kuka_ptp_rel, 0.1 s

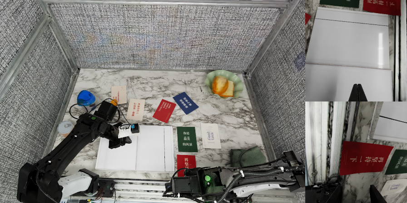R joints 96 67 47 -68 17 -6, 34 -129 103, 29 5 -96, 94 18 29, 38. L joints -20 68 50 -58 32 58, 179 143 143, 2 -57 -82, -99 -11 5, 0. Camera -132 24 933, 56 2 -83, 4 -100 0

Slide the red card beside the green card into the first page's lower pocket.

R: PTP_REL {A1 0.10, A2 0.38, A3 -0.02, A4 0.09, A5 0.09, A6 0.68}
R: GRIP(40.0)
L: PTP_REL {A1 -1.65, A2 0.95, A3 0.29, A4 1.05, A5 -0.38, A6 -1.22}
